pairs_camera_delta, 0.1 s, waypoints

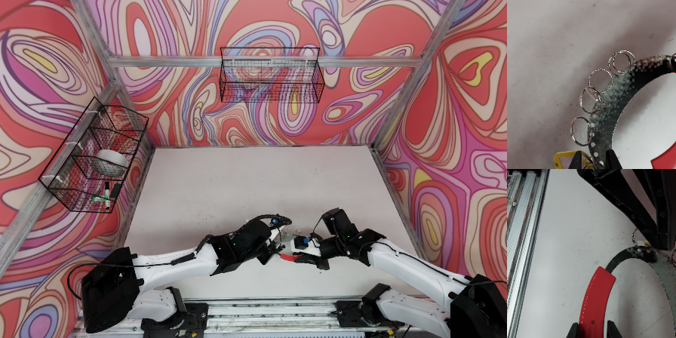R 142 288 771, -76 43 48, -3 -77 64, 18. L 64 236 790, 57 6 82, 64 59 -49, 17. Camera 880, 0 -63 -77

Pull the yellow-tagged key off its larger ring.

R: position x=+0 y=-1 z=+1 rotation rx=+0.0 ry=-0.3 rz=+0.1 grip=-18 | L: position x=+0 y=+9 z=+10 rotation rx=+0.0 ry=+0.1 rz=+0.1 grip=-1
